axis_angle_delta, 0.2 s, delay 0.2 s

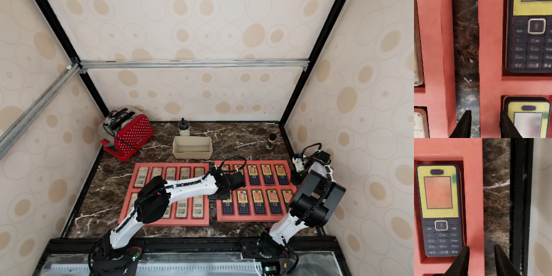R 289 -509 51, 30 -3 -95, -2 -100 2, 32. L 227 -114 39, 29 1 -96, 0 -100 -1, 32. Camera -129 -55 885, 64 -1 -77, -1 -100 0

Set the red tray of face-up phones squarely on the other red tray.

right position: -0.3 0.4 -0.4; rotation: 0.91 0.30 0.30 1.3; gripper: 3.1
left position: 0.1 -0.1 1.0; rotation: -0.82 -0.57 0.00 1.6; gripper: 3.1
